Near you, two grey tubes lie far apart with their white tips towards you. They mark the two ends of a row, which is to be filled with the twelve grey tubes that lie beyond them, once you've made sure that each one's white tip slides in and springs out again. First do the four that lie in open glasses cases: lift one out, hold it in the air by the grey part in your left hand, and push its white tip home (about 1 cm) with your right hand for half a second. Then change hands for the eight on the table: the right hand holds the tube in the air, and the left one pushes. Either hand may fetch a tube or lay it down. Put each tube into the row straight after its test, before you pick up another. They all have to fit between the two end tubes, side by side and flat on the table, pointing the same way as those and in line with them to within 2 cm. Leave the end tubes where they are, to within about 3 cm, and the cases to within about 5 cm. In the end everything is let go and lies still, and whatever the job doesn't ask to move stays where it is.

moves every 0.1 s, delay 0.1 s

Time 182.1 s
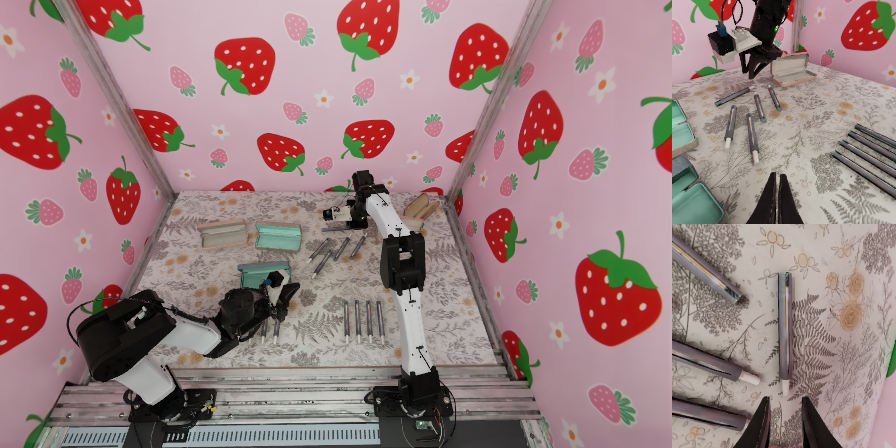C550 R519707424476591534489463592024 L481696354571519568569500428003

hold
hold
R498512504
R496522508498500500500
R495528511
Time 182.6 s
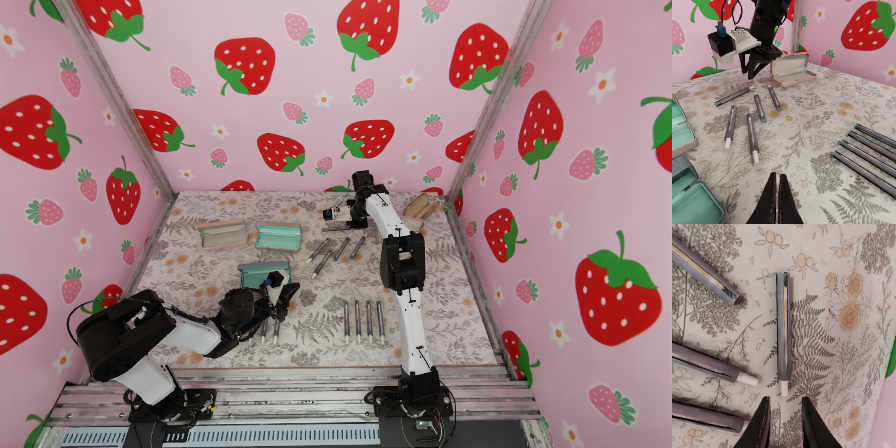C550 R519708425476591534489462592024 L481696354571519568569500428003

R496521507
R496515503
R495508504499499500500
R494507506
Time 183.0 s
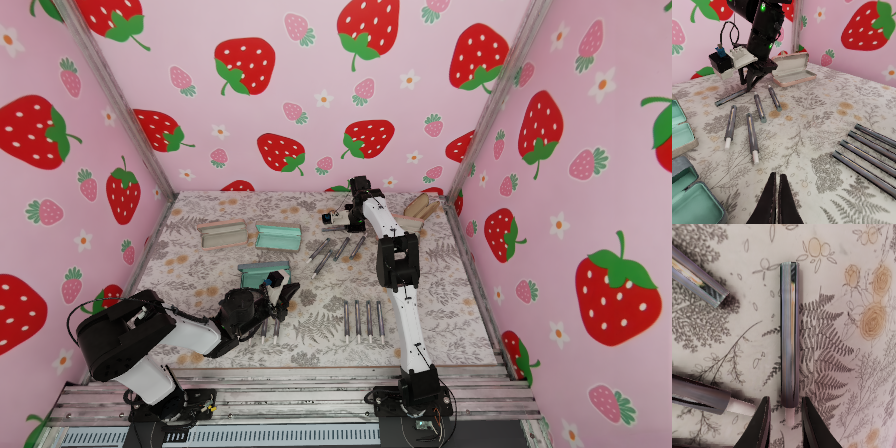C550 R518716428476592532489465593024 L481696354571519568569500428003

R495510503
R496513497497500500500
R497512497497500500500
R496511498
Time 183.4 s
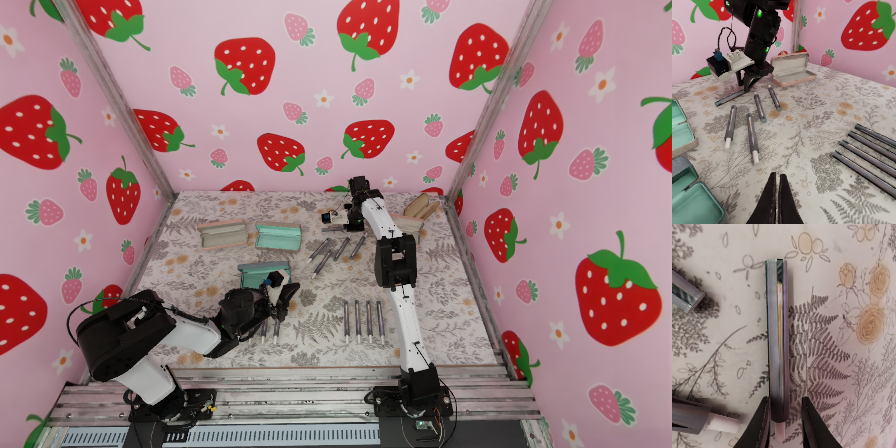C550 R517719430476591533489464592024 L481696354571519568569500428003

R496510500
R496507499
R496504500
R497504498
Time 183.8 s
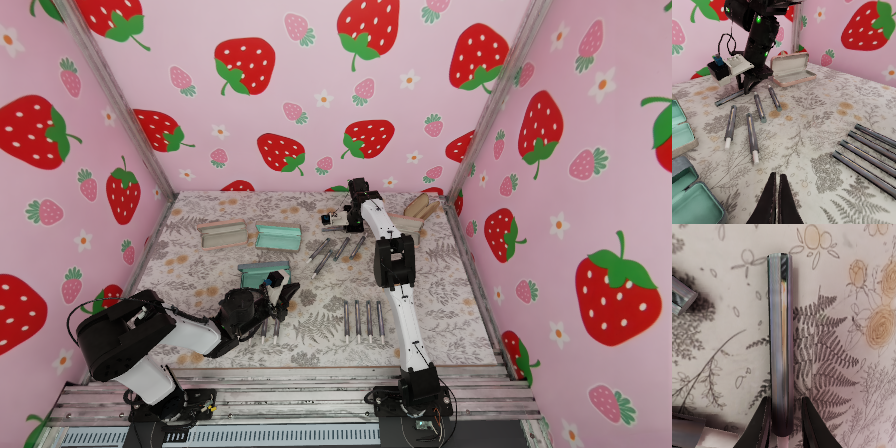C550 R517721431476592532489464593024 L481696354571519568569500428003

R497504498
R497504497
R497504497
R498504498
R498504498
R498504498
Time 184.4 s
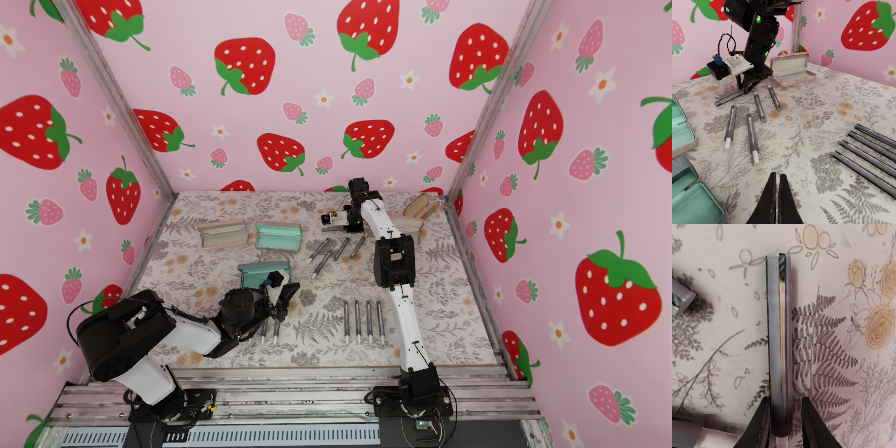C550 R517721431476591532489464593024 L481696354571519568569500428003

R498504498
R498504498
R499504498
R499503498
R499504498
R499503498
R499503498
R499503498498499499477
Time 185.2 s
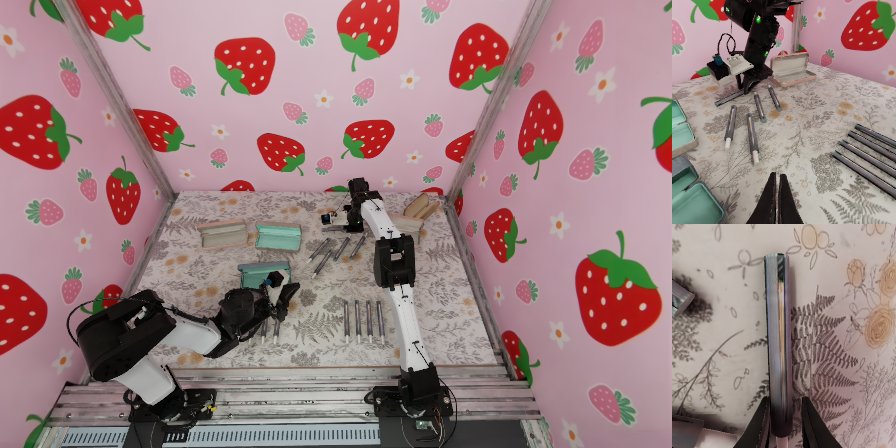C550 R517721431476591532489464593024 L481696354571519568569500428003

R499503498498499499477
R500501499499499499487
R501501497499499499487
R500502497499499499487
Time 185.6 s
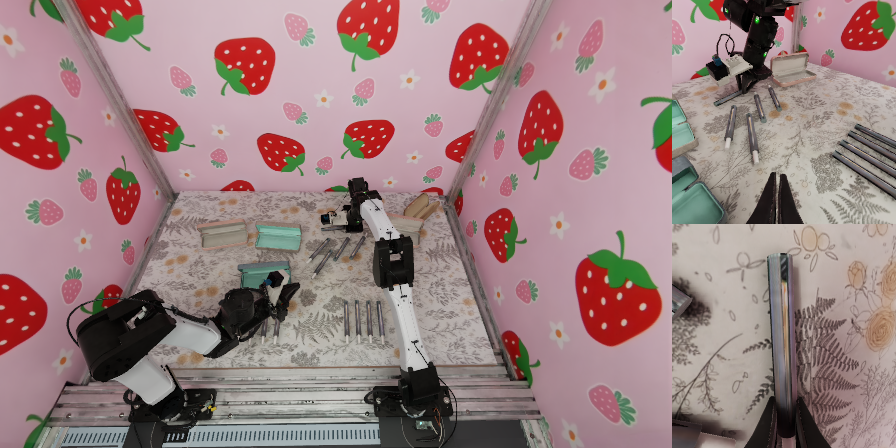C550 R517722431476592532489465593015 L481696354571519568569500428003

R501502497
R501502497
R501501498
R500501498
hold
R501486498501501501490 L500499499
R501471497502503502490
R501462497503504502490 L499500498
R501457493499511504490 L499501499
R500450491496518506490 L500502499
